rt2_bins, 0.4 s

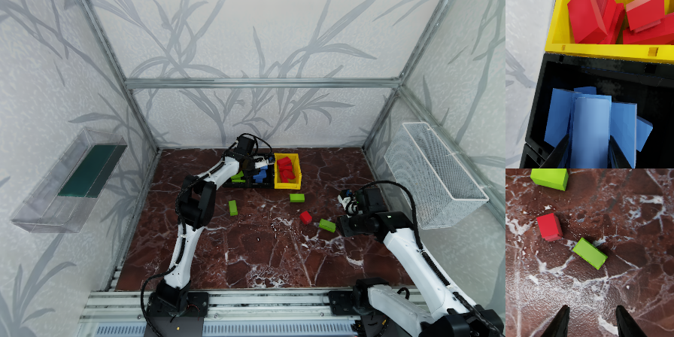R 229 -276 138, 41 9 -91, 21 -98 0, 41. L 545 31 88, 49 -41 -77, -87 -17 -47, 33. Camera -122 55 884, 64 0 -77, -1 -100 0

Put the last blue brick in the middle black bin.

0 128 128 128 128 128 128 143 128 128 128 128 129 128 255
